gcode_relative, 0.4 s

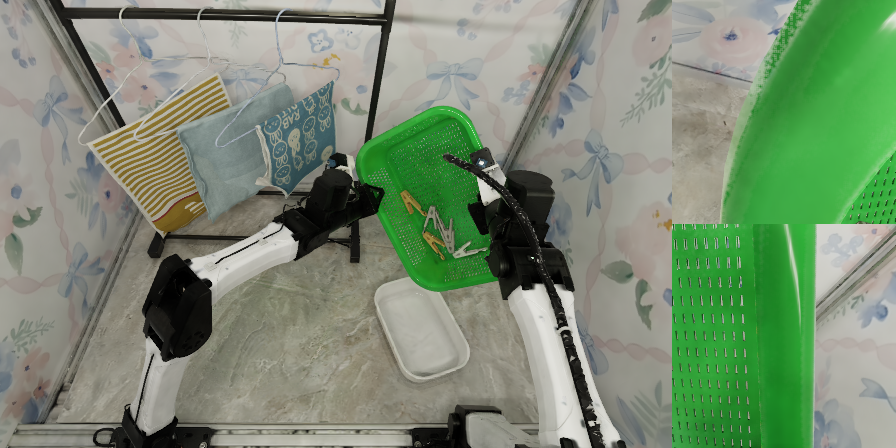R 373 -356 378, 92 -25 -31, -2 -81 58, 17. L 467 -141 267, 70 -66 -29, -30 -64 71, 17. Camera -127 -46 882, 63 0 -77, 0 -100 1

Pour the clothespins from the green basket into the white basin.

T1 G91 G1 X0.5 Y-0.4 Z-0.3 A0.0 B0.0 C0.0 S0.0
T2 G91 G1 X-0.2 Y-0.2 Z0.0 A0.0 B0.0 C0.0 S0.0
